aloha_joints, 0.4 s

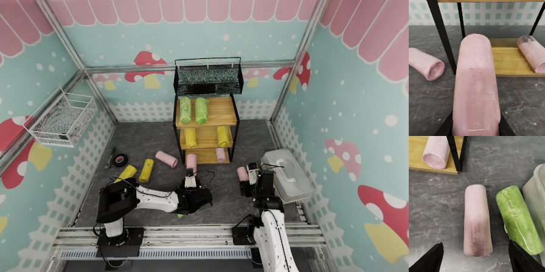R joints -7 35 23 -36 -9 -12, 216 -301 99, 67 9 -74, 16 -99 2, 79. L joints -74 109 56 -5 -64 -55, 252 -13 85, 93 4 -37, 4 -100 -1, 39. Camera -143 -94 893, 64 1 -77, 0 -100 -2
[-1.299, 1.895, 0.974, -0.087, -1.113, -0.953, 0.41, -0.117, 0.609, 0.402, -0.632, -0.165, -0.211, 0.85]

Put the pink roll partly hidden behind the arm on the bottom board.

[-1.265, 1.921, 0.964, 0.063, -1.139, -0.830, 0.00, -0.180, 0.605, 0.388, -0.705, -0.219, -0.284, 0.85]
